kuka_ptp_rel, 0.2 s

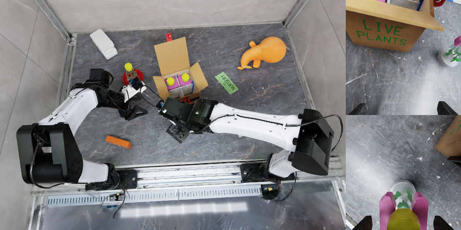R joints 64 100 74 -48 4 13, 180 30 105, 18 20 -96, 76 -65 0, 68. L joints -1 90 51 -43 46 59, 279 176 104, 8 -73 -68, -91 -33 24, 73. Camera -21 53 804, 34 0 -94, -5 -100 -2

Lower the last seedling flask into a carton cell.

R: PTP_REL {A1 -0.03, A2 0.14, A3 0.16, A4 -0.14, A5 -0.02, A6 -0.01}
R: GRIP(27.7)
L: GRIP(73.9)
